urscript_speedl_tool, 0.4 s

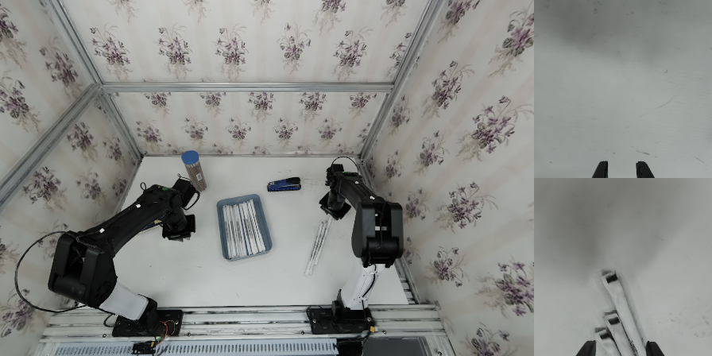R 271 806 490, 10 99 9, 71 -1 -71, 29. L -278 769 370, 0 100 -1, 97 0 23, 16. Camera 861, 1 76 65, 100 -1 0

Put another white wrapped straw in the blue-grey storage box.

speedl(in_tool([-0.010, 0.000, 0.080, -0.01, -0.01, 0.00]), a=5) # right
rq_move(171) # right
speedl(in_tool([0.000, 0.000, 0.000, 0.00, 0.00, 0.00]), a=5) # left
rq_move(208) # left
